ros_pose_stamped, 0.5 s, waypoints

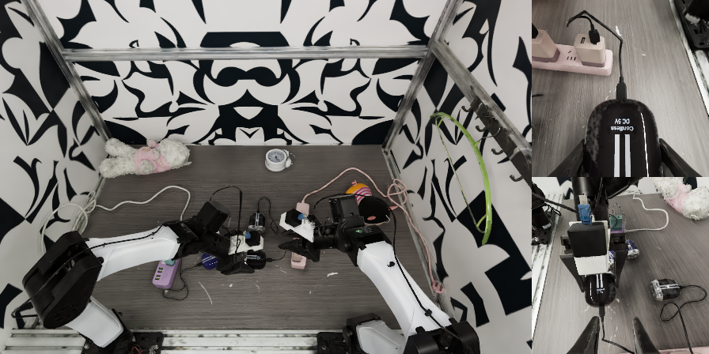R 223 -120 184, 19 84 -51, 98 -19 4, 31. L 207 -25 92, -6 -74 -67, -100 4 4, 57. Camera -132 -67 891, 63 0 -78, 0 -100 0
right_pose: {position: {x: 0.2226, y: -0.1199, z: 0.1844}, orientation: {x: -0.665, y: -0.558, z: -0.394, w: 0.302}}
right_gripper: {position: 0.0312}
left_pose: {position: {x: 0.2071, y: -0.0252, z: 0.0917}, orientation: {x: 0.638, y: -0.654, z: 0.268, w: 0.304}}
left_gripper: {position: 0.0569}

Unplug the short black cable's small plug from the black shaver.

right_pose: {position: {x: 0.2066, y: -0.1079, z: 0.1664}, orientation: {x: -0.637, y: -0.586, z: -0.369, w: 0.339}}
right_gripper: {position: 0.0298}
left_pose: {position: {x: 0.2071, y: -0.0312, z: 0.1217}, orientation: {x: 0.620, y: -0.656, z: 0.297, w: 0.313}}
left_gripper: {position: 0.0155}
